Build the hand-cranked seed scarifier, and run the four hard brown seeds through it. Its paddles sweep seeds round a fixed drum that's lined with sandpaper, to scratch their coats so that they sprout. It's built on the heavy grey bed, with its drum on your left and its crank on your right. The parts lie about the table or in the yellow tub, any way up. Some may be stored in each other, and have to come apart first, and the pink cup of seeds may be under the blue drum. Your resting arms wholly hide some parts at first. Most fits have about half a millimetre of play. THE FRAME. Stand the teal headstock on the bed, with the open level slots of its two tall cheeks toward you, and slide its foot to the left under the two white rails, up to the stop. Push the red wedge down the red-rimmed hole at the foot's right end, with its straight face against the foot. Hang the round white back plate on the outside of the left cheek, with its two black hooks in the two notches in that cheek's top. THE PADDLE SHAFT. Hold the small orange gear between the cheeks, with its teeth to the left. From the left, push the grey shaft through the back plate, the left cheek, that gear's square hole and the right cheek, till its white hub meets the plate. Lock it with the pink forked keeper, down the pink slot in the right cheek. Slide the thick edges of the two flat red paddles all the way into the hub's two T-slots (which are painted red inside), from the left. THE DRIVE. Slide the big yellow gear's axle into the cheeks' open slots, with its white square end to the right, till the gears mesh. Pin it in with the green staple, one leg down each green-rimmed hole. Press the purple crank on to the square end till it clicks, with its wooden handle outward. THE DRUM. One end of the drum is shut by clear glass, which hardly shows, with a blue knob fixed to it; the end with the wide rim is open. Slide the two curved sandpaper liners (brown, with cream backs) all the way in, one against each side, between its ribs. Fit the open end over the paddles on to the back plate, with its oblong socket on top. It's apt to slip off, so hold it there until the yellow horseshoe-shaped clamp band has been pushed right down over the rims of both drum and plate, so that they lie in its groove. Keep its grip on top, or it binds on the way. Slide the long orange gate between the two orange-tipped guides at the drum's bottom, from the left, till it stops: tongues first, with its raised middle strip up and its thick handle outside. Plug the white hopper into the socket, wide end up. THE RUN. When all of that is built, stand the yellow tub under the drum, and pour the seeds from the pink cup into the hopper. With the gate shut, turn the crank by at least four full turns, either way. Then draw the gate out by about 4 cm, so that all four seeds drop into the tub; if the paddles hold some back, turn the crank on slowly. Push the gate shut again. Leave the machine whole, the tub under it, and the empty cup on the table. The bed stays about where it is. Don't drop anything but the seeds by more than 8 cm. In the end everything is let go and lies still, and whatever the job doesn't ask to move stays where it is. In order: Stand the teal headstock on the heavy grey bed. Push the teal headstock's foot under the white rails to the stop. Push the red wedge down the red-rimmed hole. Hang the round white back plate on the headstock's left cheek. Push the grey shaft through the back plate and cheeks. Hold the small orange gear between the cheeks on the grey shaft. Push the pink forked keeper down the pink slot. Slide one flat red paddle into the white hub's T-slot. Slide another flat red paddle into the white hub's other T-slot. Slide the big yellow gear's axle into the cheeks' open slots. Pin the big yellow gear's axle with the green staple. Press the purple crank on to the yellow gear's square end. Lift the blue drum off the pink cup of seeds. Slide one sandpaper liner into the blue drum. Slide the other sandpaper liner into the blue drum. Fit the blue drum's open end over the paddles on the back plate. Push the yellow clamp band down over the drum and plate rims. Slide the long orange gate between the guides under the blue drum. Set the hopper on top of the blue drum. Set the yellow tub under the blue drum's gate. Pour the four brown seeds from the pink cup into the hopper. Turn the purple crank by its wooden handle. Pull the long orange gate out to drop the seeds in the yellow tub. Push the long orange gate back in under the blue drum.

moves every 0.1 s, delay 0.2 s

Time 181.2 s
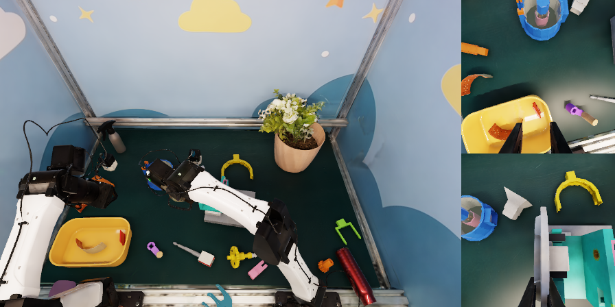C551 R473680360508580559599501485012 L409670343510590542597501474029

R500500500500500500490
hold
hold
hold
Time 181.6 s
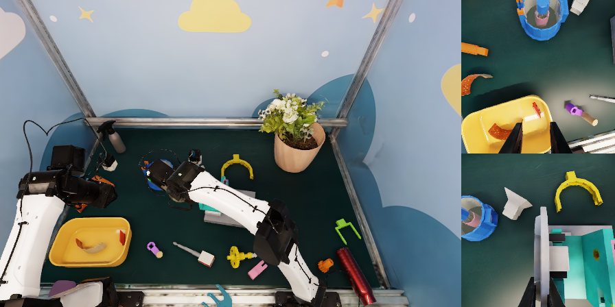C551 R473680360508580560599501485012 L409670343510590542597501474029

R501500501500500500514
R501500501500500500510
R500500500500500500508
hold
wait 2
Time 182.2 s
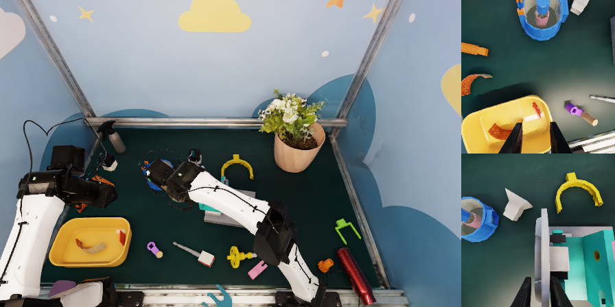C551 R473680360508579560599501485021 L409670343510590542597501474029

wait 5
R500494495
R498487490
R497479485
R495474481
R496479480
R499484482
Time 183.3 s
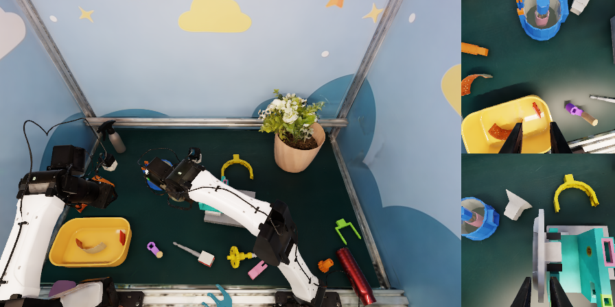C551 R473675358507580560599502486021 L409670343510590542597501474029

R500493489
R500501495499502498500
R500508498499502497500
R498509499
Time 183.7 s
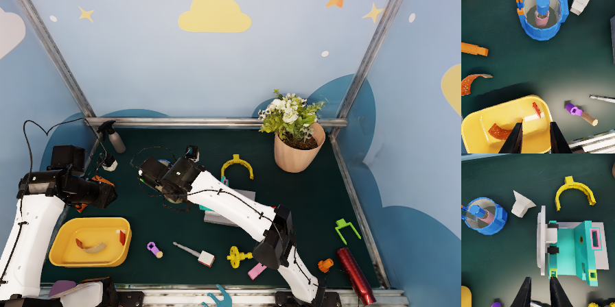C551 R473667353505580560599504487021 L409670343510590542597501474029

R497508500
R496506501
R496505500
R497502500
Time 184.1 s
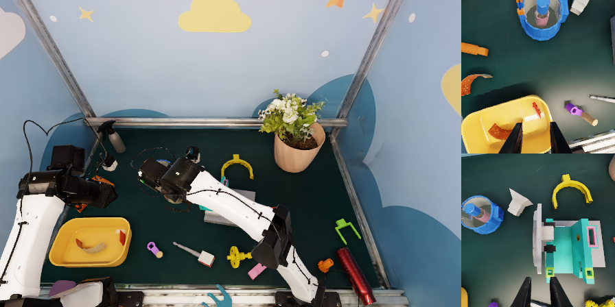C551 R474669353507580559599502486021 L409670343510590542597501474029

hold
hold
hold
hold
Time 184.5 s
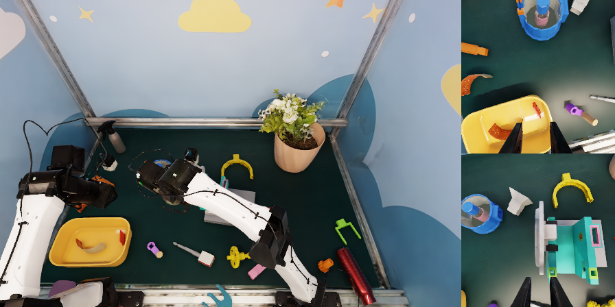C551 R473670353508580559599501485021 L409670343510590542597501474029

R500501497498496499500
R499504493496493497500
R499509487492487494506
R499514482489483491506
R499516477487479491508
R499514474486477491505
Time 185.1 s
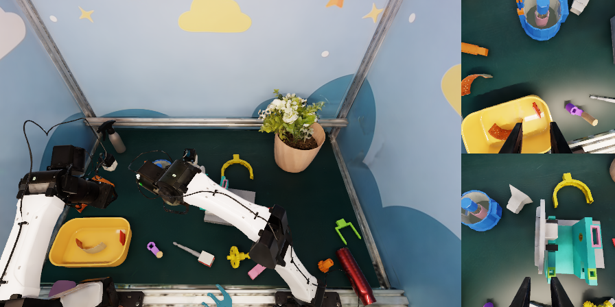C551 R473671352509581558599497490025 L409670343510590542597501474029

R499512473485476492506
R498507473485476494500
R498505473485476495500
R499507472485476495500
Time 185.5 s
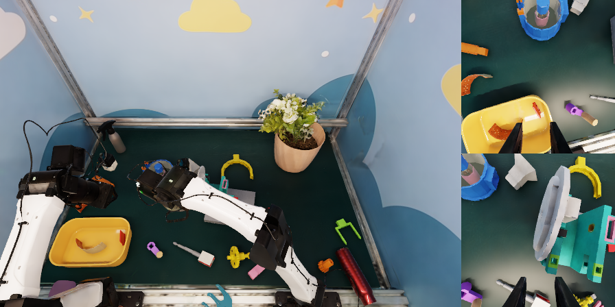C551 R472679346509587549598484510033 L409670343510590542597501474029

R500509471485475495500
R501512470485475496500
R499514470485475497500
R497515471485475498500
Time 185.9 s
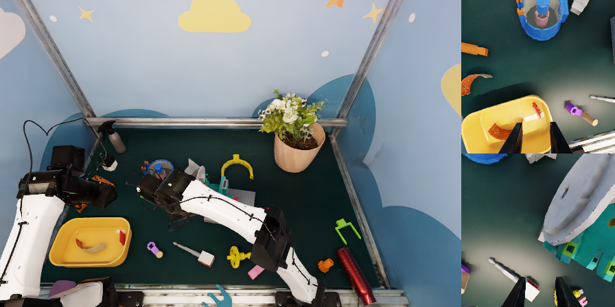C551 R472683341508591540593479529033 L409670343510590542597501474029

R495518472485475499500
R495521472485474499500
R496523471484474500500
R495523471484474501500
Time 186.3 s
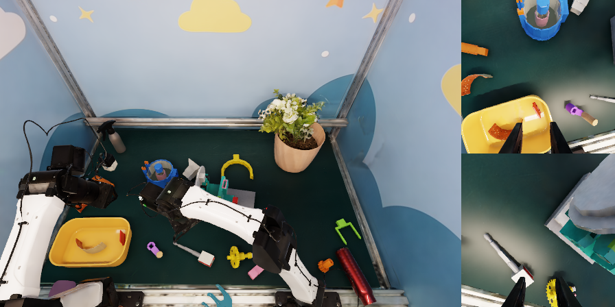C551 R473691333508596528581477554033 L409670343510590542597501474029

R494522471484475503500
R493519473485476504500
R493512477488481505500
R493508479489483505500
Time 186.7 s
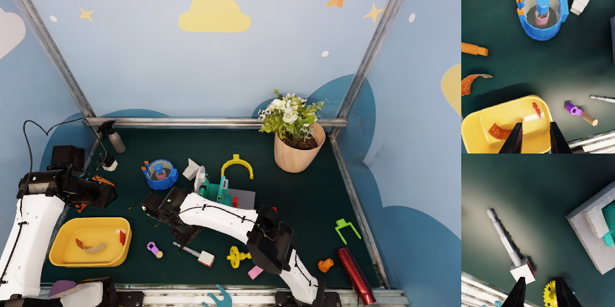C551 R473702327508598516567483572033 L409670343510590542597501474029

R495507481490485505500
R496507482490486504500
R498507483491488504500
R497504485492490504500
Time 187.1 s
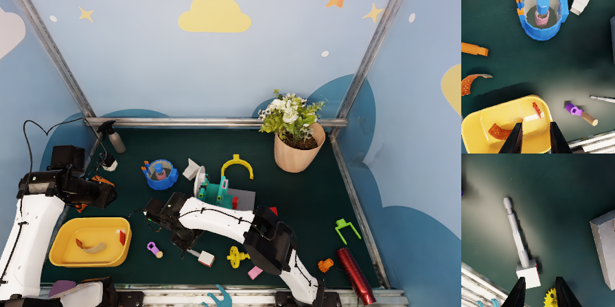C551 R472707323506599509556489582033 L409670343510590542597501474029

R498504485493491503500
R498503485493492503500
R499505485492492503500
R500506485492492502500
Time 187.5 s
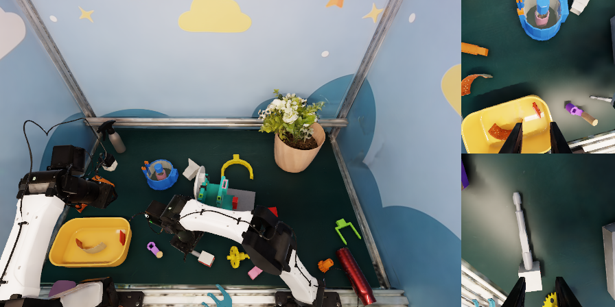C551 R471709322505600506549492587033 L409670343510590542597501474029

R500504486493493502500
R499502488494495502500
R500502489494496502500
R501501490494497502500
